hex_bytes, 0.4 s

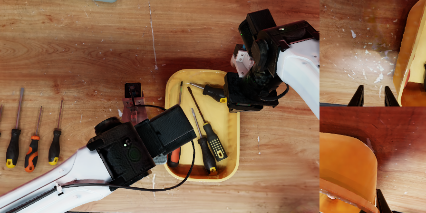R 175 715 128, -20 94 -27, 98 20 -5, 4. L -34 666 47, 2 99 16, 100 -3 6, 30. Camera 763, 1 98 18, 100 -1 0

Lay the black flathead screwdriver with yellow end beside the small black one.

800800800800800800FFF77FADE7D482E7EF725ACF
